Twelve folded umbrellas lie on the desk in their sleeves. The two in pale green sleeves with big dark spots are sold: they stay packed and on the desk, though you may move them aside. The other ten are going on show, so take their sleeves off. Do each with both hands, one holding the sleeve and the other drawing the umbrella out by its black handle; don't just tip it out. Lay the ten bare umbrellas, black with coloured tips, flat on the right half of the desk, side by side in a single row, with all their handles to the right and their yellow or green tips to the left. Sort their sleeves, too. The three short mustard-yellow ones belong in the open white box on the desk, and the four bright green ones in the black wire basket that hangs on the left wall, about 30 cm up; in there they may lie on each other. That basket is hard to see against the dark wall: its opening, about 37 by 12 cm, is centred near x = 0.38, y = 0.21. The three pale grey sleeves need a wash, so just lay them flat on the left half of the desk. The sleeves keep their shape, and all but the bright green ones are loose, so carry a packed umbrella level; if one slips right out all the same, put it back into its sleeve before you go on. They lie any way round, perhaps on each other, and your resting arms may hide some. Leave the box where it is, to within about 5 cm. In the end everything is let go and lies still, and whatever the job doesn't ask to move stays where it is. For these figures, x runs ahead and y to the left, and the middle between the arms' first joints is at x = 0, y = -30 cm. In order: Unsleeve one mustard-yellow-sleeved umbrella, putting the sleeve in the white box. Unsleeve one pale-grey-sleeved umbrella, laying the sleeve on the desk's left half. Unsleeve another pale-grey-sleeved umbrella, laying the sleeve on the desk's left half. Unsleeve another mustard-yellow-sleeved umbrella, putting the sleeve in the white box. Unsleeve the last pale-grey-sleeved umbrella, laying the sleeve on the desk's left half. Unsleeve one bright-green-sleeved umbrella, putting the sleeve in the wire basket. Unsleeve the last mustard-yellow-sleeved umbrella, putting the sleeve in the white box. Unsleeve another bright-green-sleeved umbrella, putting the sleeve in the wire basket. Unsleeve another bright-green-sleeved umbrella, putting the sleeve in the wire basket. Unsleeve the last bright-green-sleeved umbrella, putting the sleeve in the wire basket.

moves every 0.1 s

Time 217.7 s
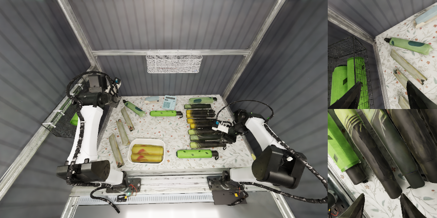C551 R593670326474597501554514583050 L421611368481566572586547479062

R494496505503516498504 L522496488504502498500
R494497505502517497500 L521503483503503498500
R492496506502518497500 L527509480502505497500
R495496506503515497500 L522502485503504498500
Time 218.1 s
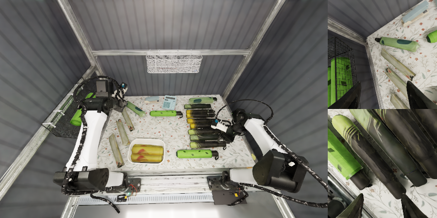C551 R590669326475597504565514574054 L430616363487569571585544472062

R496497506503516496500 L522500486503505497500
R497497506502517496500 L524503486503506496500
R495496506502518495500 L530511481501508496500
R498497506503515496500 L525506486502506496500
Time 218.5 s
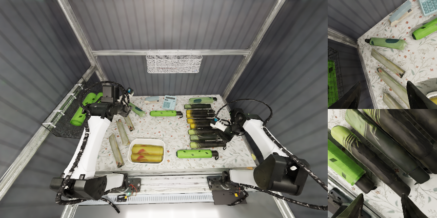C551 R588667326478597506575514564054 L439621358495572569583541463062

R498496506503516496500 L525504487502506496500
R497495507503518496500 L526505487502507496500
R495495507503519495500 L530511482500508496500
R497496507503515496500 L524506486501506496500
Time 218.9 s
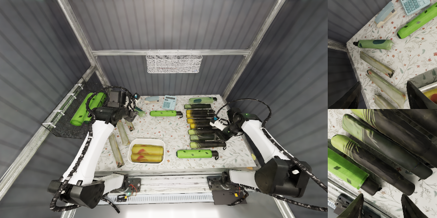C551 R585666326481598507584513553054 L448626354504575566580537453062

R498495508504516496500 L524506486501506496505
R498494509504518496500 L526508486500507496505
R496493509504519495500 L531513482499509496500
R498493510505516496500 L524507486500506496500
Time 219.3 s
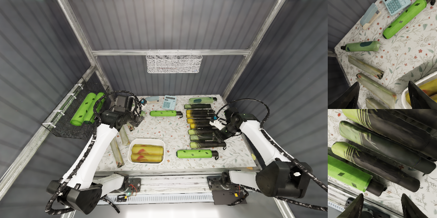C551 R583666326484598507591512540054 L457632349512578562575533443067

R498492511505517496500 L523507487500506496500
R498490512505518496500 L525508486500506496500
R496488512505519495500 L531513483499508496500
R498489511506515496500 L524509486500506497500
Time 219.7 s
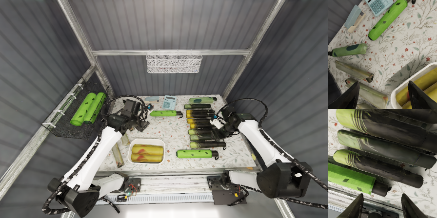C551 R581665327487599508596510527054 L466637343519581556570529434067

R498490510505516496505 L523508488500506497500
R498491509504518496505 L525508487500507496500
R495489509504519496500 L531512484499509496500
R497491510504516497500 L525508487499506496500
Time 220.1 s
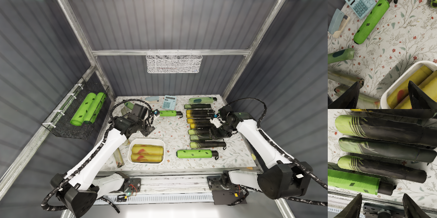C551 R579663327490599509599509513058 L475643338526583550562525426067

R498491509504517497500 L524508488499506497500
R498492509503518497500 L527510488498507497500
R495492510503519496500 L532517485497509498500
R497493510503515497500 L525516489497506498500
